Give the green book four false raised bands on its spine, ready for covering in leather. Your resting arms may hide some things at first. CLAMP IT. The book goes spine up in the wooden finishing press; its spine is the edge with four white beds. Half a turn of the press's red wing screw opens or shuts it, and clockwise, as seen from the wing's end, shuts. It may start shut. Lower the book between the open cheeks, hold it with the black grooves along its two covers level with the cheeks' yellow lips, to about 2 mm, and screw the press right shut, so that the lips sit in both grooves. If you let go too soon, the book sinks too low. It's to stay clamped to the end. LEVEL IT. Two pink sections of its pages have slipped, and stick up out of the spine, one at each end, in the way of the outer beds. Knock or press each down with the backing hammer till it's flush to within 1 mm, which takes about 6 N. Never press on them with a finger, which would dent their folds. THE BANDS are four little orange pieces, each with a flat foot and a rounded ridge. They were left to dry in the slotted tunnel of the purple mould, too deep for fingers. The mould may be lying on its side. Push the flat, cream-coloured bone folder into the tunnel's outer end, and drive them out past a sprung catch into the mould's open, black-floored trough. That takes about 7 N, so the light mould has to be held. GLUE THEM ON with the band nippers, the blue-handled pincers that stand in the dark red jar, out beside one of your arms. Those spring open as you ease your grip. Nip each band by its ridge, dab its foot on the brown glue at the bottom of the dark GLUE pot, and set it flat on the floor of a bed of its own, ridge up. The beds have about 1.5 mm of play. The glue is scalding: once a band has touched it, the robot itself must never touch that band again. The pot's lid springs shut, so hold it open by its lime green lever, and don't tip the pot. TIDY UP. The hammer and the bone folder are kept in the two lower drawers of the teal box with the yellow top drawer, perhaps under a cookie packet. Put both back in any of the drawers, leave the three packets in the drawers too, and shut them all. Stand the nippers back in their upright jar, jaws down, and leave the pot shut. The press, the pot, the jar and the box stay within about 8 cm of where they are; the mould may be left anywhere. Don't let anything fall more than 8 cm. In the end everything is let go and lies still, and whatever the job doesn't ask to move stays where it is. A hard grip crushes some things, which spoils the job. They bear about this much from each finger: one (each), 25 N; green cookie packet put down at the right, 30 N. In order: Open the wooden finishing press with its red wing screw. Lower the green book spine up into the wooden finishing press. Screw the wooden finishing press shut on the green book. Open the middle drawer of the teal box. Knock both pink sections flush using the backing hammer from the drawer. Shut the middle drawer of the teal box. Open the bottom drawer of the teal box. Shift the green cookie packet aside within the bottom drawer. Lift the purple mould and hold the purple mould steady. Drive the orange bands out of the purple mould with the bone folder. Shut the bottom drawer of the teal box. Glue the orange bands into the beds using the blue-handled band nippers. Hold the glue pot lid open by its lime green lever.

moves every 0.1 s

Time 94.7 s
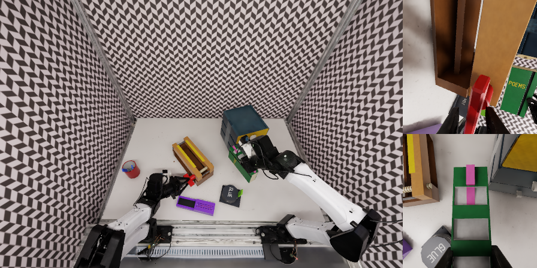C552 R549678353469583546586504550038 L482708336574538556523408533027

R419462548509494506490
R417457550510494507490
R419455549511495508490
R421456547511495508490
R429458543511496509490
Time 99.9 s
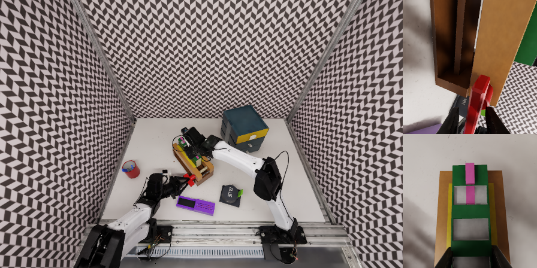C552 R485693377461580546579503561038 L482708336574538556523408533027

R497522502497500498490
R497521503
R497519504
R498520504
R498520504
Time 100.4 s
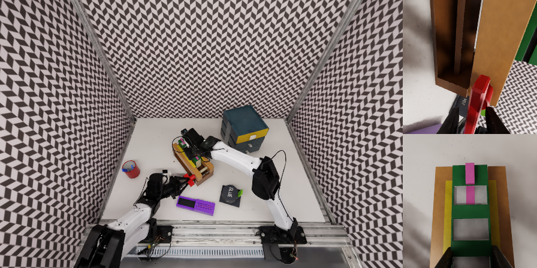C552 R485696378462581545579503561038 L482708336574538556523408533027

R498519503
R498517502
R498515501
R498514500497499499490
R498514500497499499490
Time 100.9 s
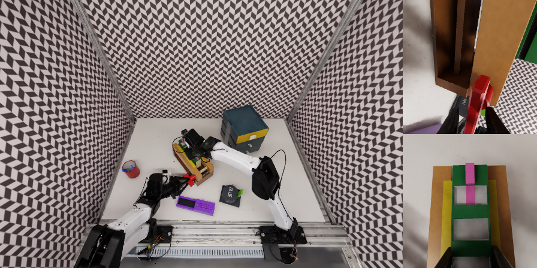C552 R485697379462581545579503561038 L482708336574538556523408533027

R498513500497499499490
R498511500
R498505500
hold
R499495501
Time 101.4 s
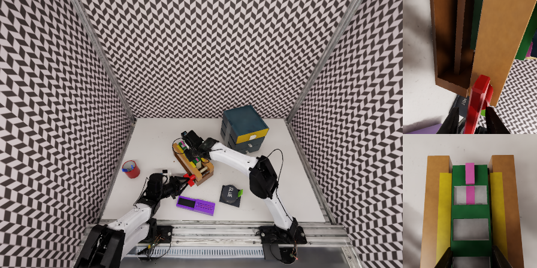C552 R485702378463583543579503561038 L482708336574538556523408533027

R499495501
R499495501
R500497501
hold
hold
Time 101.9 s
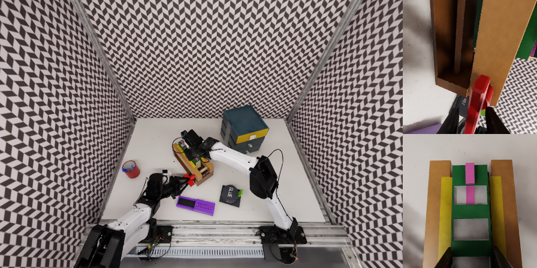C552 R485701379462582543579504561038 L482708336574538556523408533027

hold
R502500500 L500500500511505508500
R503501502501500501490 L500500500522511516500
R503501502 L499500500531515522494
R503501501 L499500501535517525494
R501498500 L499500501537518526493
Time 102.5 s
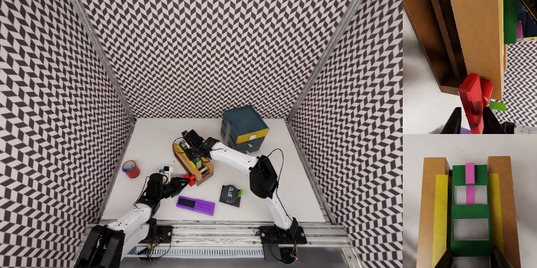C552 R485702379463582543579504561038 L482707336574537555543410503021

R500496499 L499500501539518527500
R500496499 L499500501540519527500
R500496499 L499500501540519528500
R500496499 L500500501541520528500
R500496499 L500499501542520528500
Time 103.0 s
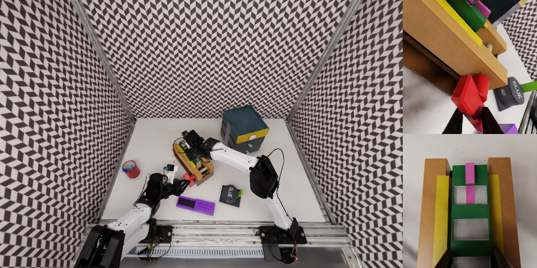C552 R485702380462582544579504561038 L482707337575537555563437455019

R500496499 L500498501542520528500
R500496499 L500498501542521528500
R500496499 L501498501542521528500
R501496500 L501498500542521528500
R501496500 L501497500542521528500
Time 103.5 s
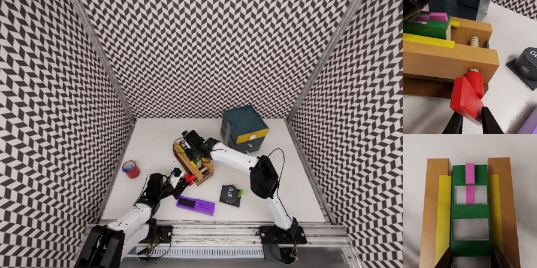C552 R485702380462581544579504561038 L482708337576537553561489421019

R501496500 L502497500542522527500
R500497499 L502497500542522527500
R500497499 L502497499542522527500
R500498500 L503497499542522527500
L503497499541522527500
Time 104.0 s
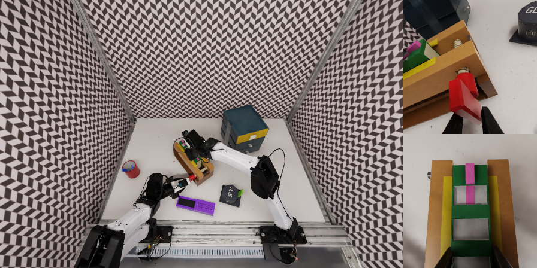C552 R486701380462581544579504561038 L482707337576538552534545418019

L503497499541522527500
L503497498541523527500
L503497498541523527500
L503497498541523527500
L503498497540523527495
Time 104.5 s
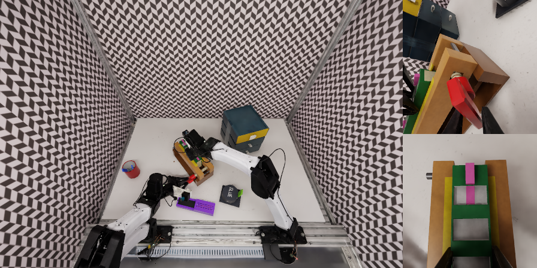C552 R486701380462581545579504561038 L482707337576540552493584446019

L504498497539522526495
L504499496534520523495
L504499496529518520506
L504500496521514514500
L504500496515511510500
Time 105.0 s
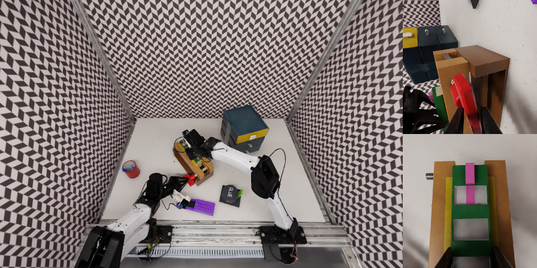C552 R486701380462581544579504561038 L482707337575541552463591482017

L504501496509508506500
L504501496505506503500
L504501496502505501514
L504501496501504500511
R499502499 L504500496499503499506
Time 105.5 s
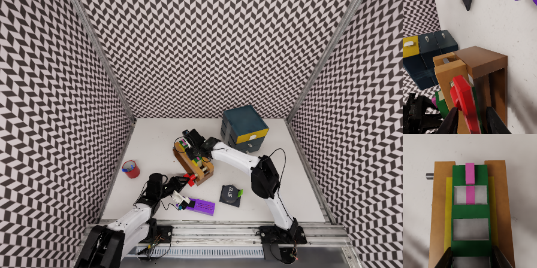C552 R486701380462581544579504561038 L482707336575541551458590490028

L503500497
L502500498
hold
R499502499
hold
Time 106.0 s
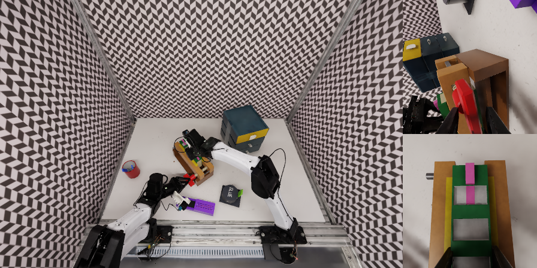C552 R486701380462581544579504561038 L483707336577541550458590490028

hold
hold
hold
hold
hold
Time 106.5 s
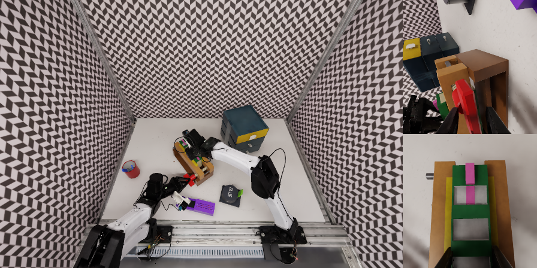C552 R486701380462581544579504561038 L483707336577541550459591489028

R499501500500500500525 L493497496498499498500
R499502500499500500525 L488494492495497496500
R499501500500500500519 L480491485491496494506
R501501501 L475493480486495492506
R501492502501500502500 L479501477475493490506
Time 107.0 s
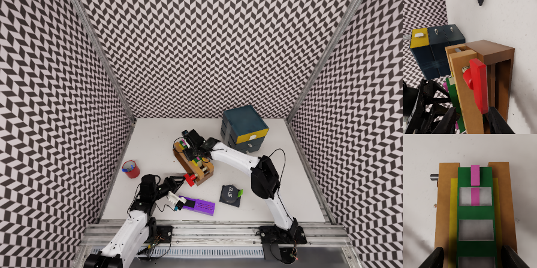C552 R485700379461581544579504562061 L476701334575536555466593486034

R501482502502500503500 L487509474466491488500
R504463500504498506500 L496516473454487484500
R507444499506497509500 L499518474447482482500
R519415502511497515495 L500516476443478481506
R531397506515498519495 L500514477442475481506
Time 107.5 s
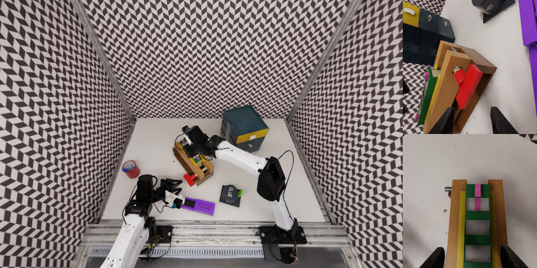C552 R486685379452574548576508564058 L475701327576546547491578439040

R551403508518501519491 L497512481444473483506
R565416510519504518494 L495512485446471485500
R576450504517505514492 L492512490449466487500
R578473500515505511495 L490513493451463490500
R580485498516505510492 L489511494455459492506
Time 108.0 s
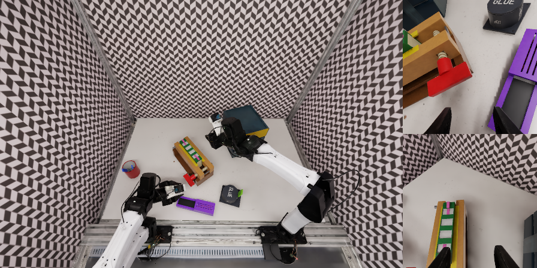C552 R515661379444553564579510560046 L475702324571558540529528409045

R580484500519505511494 L488509495459457494506
R581483502523507512493 L490508493462457495506
R582484502527508512500 L490506492465457496500
R576500502526509509500 L491504491466458497500
R570516501525510506500 L492503491466458497500
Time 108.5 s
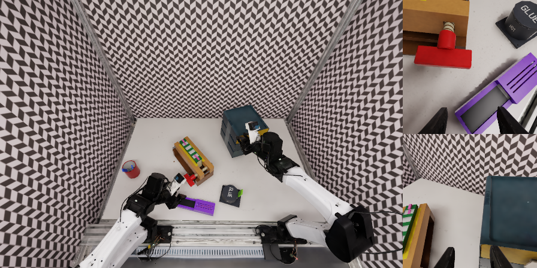C552 R552664379452530582587507548039 L476702320559570539566485426052

R554529500521508504500 L492503491465459498506
R544534499519507503500 L492505491465459499506
R535530499518505502500 L493504490465460500506
R532530500516505501500 L494503489465461500500
R529541501507506500500 L494502490465461500500
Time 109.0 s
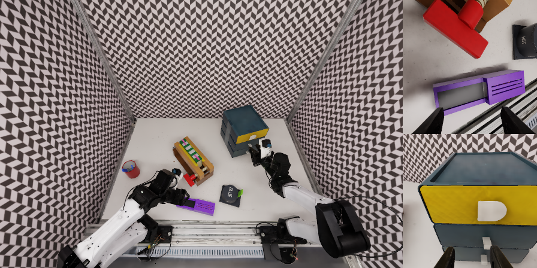C552 R570686378462520590592503538039 L478702317548583528587459474060

R526550500500506499500 L493503489465461501500
R514538507499503499500 L492503490466459502506
R504525514499501499500 L491502491467457502506
R499505512 L489503492470453504505
R499493509504500500500 L487503493472451507500
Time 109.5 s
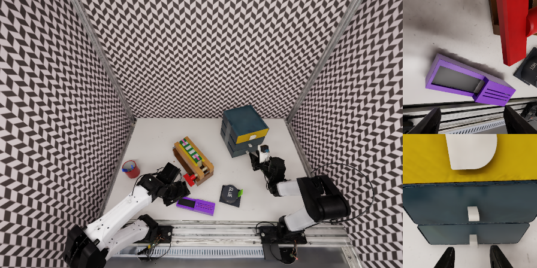C552 R574702380466527590594504534039 L477703316537592514584460536066

R501491504504500500500 L487502493476451510500
R502495502 L487502492478451513500
R502496501 L487503491480453515500
R502497501 L486503491481453517500
R502497501 L490502495484459516500
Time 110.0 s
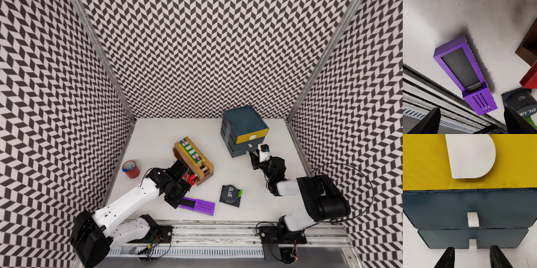C552 R574700381466525591594504535039 L479702315524597505553483583067

R501497501 L493501499487464515500
L495505503492474511500
L495509505495481509500
L487519497496489509500
L482525491495494510500
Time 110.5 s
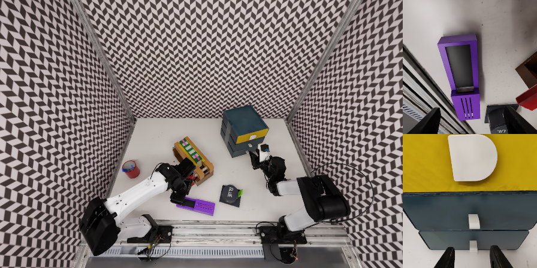C552 R574700381465524591594503535039 L481704316517599501529494595067

L481522489496498510500
L482516490496499509500
L486509494498500508500
L486507494498500507500
L485507494498500508500
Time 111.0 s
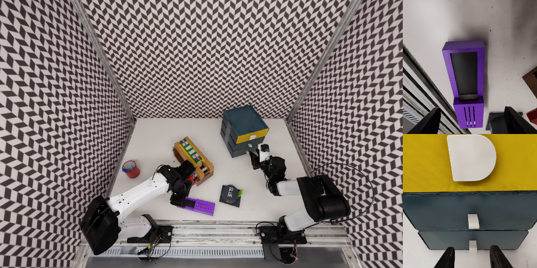C552 R574700381465524591594503535039 L481707315515599500528496596067

L485507493498500508500
L486507493498501507500
L488505493497501506500
L493502496498501504500
L497500498
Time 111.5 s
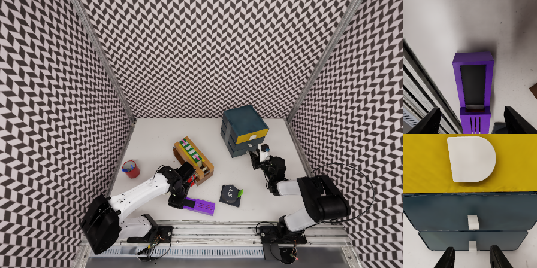C552 R574700381465524591594503535039 L477709314508600498528500596067

hold
hold
hold
L501499501
L502499501
L502499501
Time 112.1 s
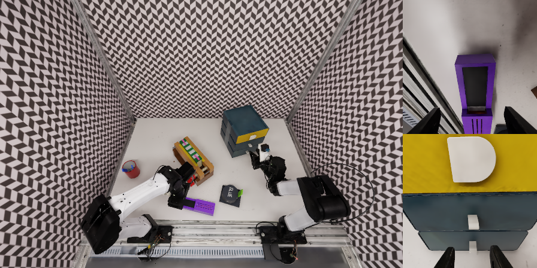C552 R574700381465524591594503535039 L477709314507600497528500596067

L502499501
L502499501
L502499501
L501499501
L501499501
L501499501
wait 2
L501499501
R500502506500501500495
R499502512500502500495
R497504519499502500493
R495509522498502500495
R494509520498501500494
